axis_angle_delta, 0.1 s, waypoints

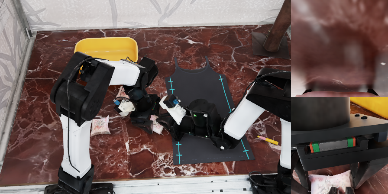R 238 47 35, 51 76 -41, 83 -56 0, 13. L 240 74 15, -15 -34 -93, 92 -40 -1, 63. Camera -315 130 883, 61 -3 -79, -5 -100 0

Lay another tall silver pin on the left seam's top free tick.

right position: 0.6 0.8 0.0; rotation: 0.56 0.22 0.80 0.6; gripper: 1.2
left position: 0.1 0.0 0.0; rotation: 0.22 -0.83 0.52 0.6; gripper: 4.2
